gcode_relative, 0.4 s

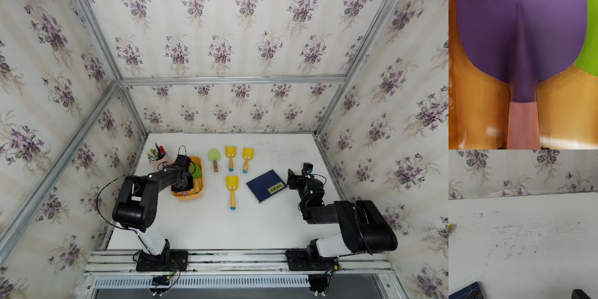R 362 -300 122, 97 -2 -22, -3 -100 -5, 59. L 333 258 25, 27 5 -96, 17 -99 0, 22. Camera -129 47 877, 64 0 -76, 0 -100 -1

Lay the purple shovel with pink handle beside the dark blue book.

T1 G91 G1 X0.0 Y0.0 Z0.0 A0.0 B0.0 C0.0 S59.8
T2 G91 G1 X3.9 Y-3.0 Z56.5 A-0.1 B0.2 C0.1 S0.0
